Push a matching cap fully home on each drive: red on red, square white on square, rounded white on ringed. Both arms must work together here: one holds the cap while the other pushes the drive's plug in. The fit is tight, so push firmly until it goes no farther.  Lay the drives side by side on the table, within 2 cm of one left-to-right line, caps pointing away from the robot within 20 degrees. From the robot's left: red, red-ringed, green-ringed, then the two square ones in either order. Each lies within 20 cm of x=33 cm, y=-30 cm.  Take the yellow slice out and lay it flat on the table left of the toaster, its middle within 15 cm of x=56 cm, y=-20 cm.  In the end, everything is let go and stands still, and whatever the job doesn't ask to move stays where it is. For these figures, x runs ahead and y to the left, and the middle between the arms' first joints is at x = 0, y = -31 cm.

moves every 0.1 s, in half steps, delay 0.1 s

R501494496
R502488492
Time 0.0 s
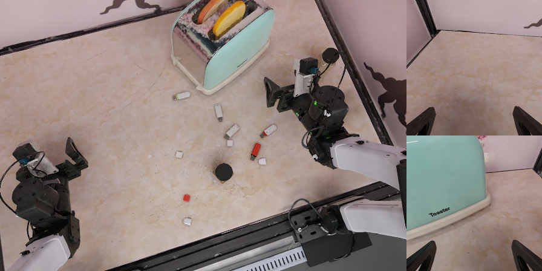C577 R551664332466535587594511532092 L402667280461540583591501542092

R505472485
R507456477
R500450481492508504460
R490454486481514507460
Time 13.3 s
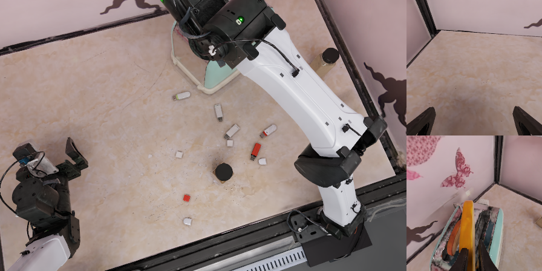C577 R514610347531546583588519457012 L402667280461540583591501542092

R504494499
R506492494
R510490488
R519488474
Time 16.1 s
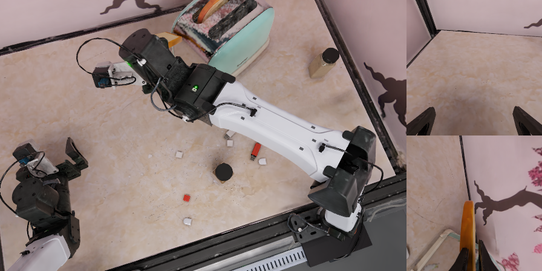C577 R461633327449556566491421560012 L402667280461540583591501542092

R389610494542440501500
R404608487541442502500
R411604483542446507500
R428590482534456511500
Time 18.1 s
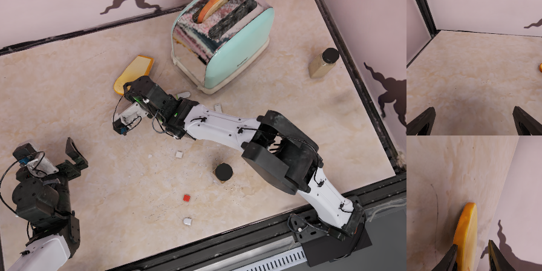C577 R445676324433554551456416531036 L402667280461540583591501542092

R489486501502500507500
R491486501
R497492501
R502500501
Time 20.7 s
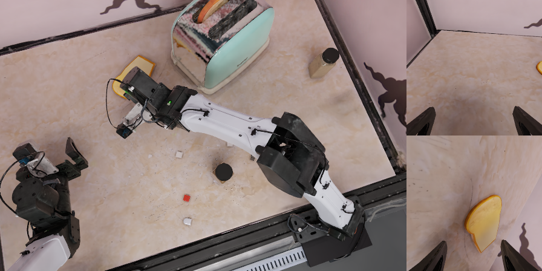C577 R454674317450578538437437546066 L402667280461540583591501542092

R528422471
R520450475
R517474478494498498500
R514484481494498498500
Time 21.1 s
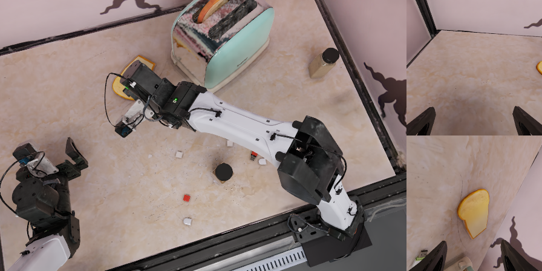C577 R456664316449577539438436546066 L402667280461540583591501542092

R512482483
R509480484
R509480484
R508478488
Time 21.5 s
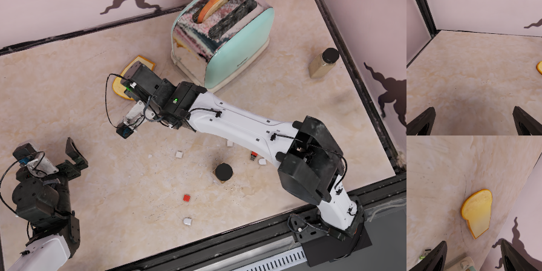C577 R457665315450578538437438547066 L402667280461540583591501542092

R503478490
R499486496
hold
R500506500
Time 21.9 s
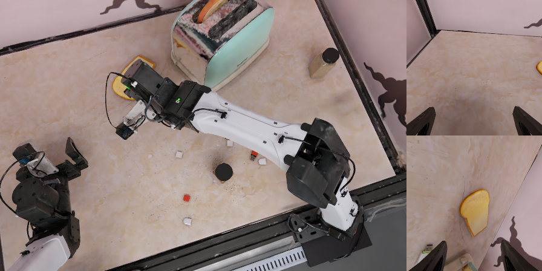C577 R458661314449578537438437547066 L402667280461540583591501542092

R502508501
R501506503
R499506502
R499504502
R499504502
R499504502
R499504502
R499504502
R516504503499502496473 L513500500495506503460
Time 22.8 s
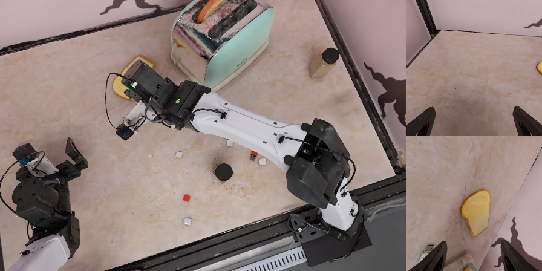C577 R458662313449578536438437547066 L402667280461540583591501542092

R532504504498504493473 L525498500490514505460
R580508504493510487484 L560496496479532512465
R621502502491514482500 L592490493471548518486
R661488507491518481500 L626490481463568524492
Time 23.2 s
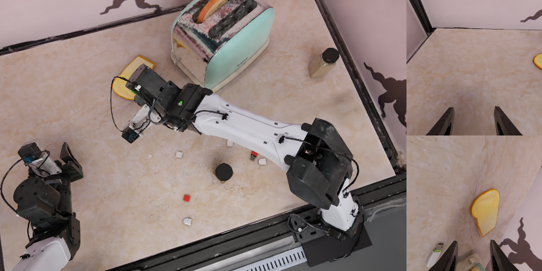C577 R464666312454582534435443549040 L406667280466544583593505535043

R675480511491520482500 L642500467456578528500
R682490501490520480500 L653514452452586531500
R683506492486518477500 L659526441450590533500
R682518480482516476500 L656534430450592533500
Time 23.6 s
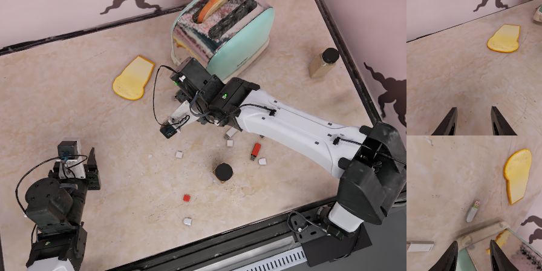C577 R492665313466588534437452561040 L428663277492553584598521496039

R683524471478514476500 L652534422452592533500
R682526463477514478500 L645530413458594535500
R677528457475512480500 L638524407462596534500
R658532451474510481500 L628522398466596533500
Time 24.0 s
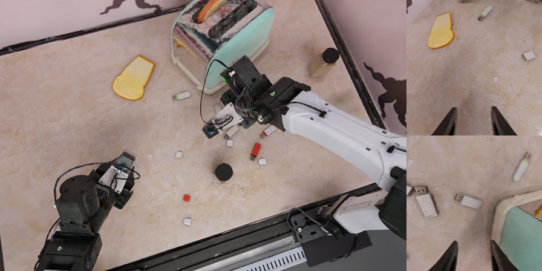C577 R521668310480594528441465573040 L453667267518570569579531447039

R642536448472506483500 L623518396469596532500
R604548449472502483500 L618520392473596531500
R576556451469498484500 L612522390474598530500
R542552459473494485500 L600534389472594529500
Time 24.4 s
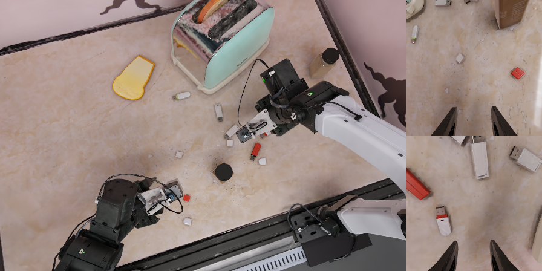C577 R543674304490598518445479581040 L474668254535582546538532413039

R525548466476494488500 L592540388472592529500
R517536474482496490500 L564550403469574526500
R515524479485496493500 L538556418469558524500
R511514485489496494500 L512550443473534519500
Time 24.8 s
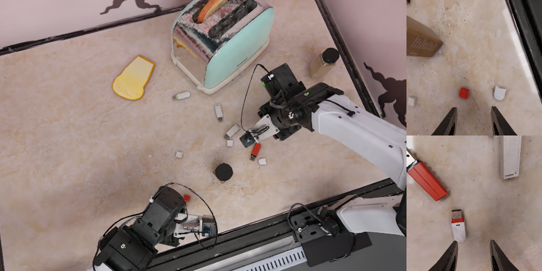C577 R546679301493599511443487581040 L489675239536591518492522403039

R511512487490496497500 L498538460477518514500
R511512487490496497500 L498518474485510508500
R511512487490498497500 L499504483489506503500
R509510486491498495500 L501498484492506500500
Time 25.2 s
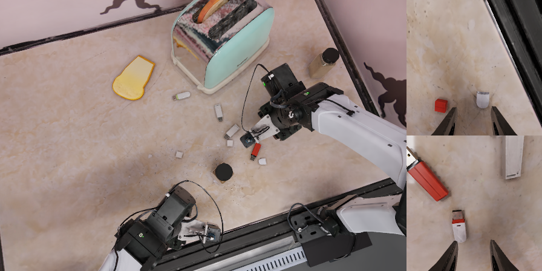C577 R546680301493599510443488581040 L489681235530595507482513402039

R506508487493498496500 L500498485492506500500
R504504493 L500498485492504500500
L500498485492504500500
L500498487494504500500
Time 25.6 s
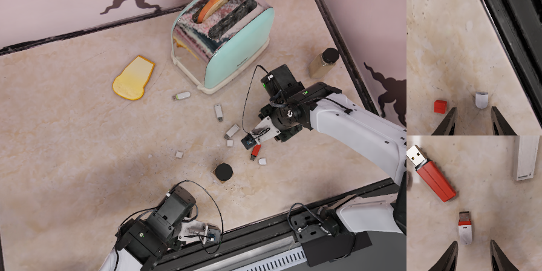C577 R547681299495600507442492581040 L489681234531595506481512403039

L501500490
L500502494
hold
hold
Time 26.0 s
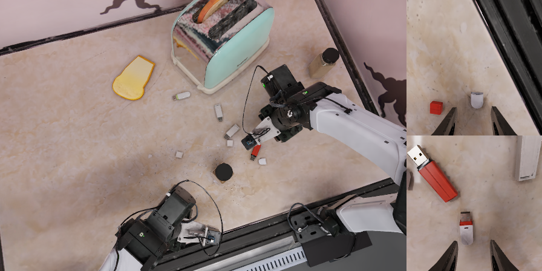C577 R547681299495600506442492581040 L489681233531595503480510403039

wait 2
R499502502
R502508501498500499500
R504512501496500499500
R504514499495500496500
R504516499495500496500
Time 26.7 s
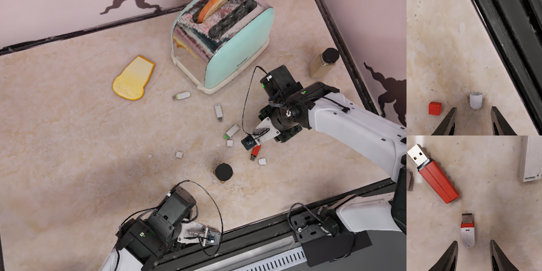C577 R548682299496600504442494581040 L489681233531595503479509403039

R503518497495500496500
R503518497495500496500
R503516497495500496500
R503512499
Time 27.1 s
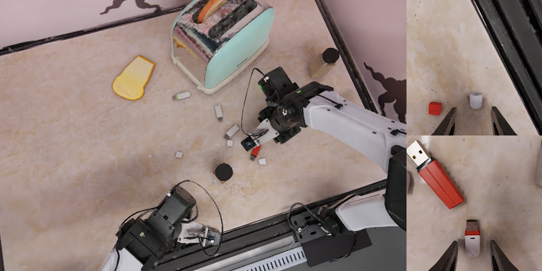C577 R548686298499600500442499581040 L489681233531595503479509403039

R502508501
R501502503
hold
hold
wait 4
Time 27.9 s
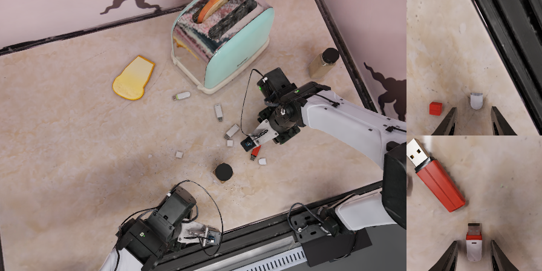C577 R548687298499600499442500581040 L489681233531595503479510403039

hold
hold
hold
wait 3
R500502500498500499466
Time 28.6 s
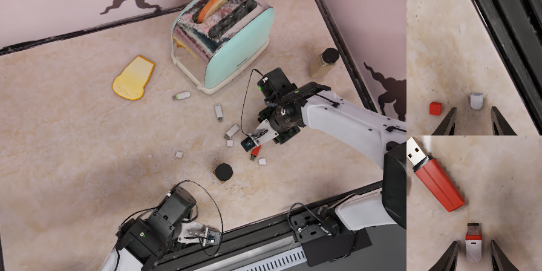C577 R548687298499600499442500581040 L489681233531595503479510403039

R500504500498500499466
R503504499496500499484
R503504497497500497491
R500494500500500500491
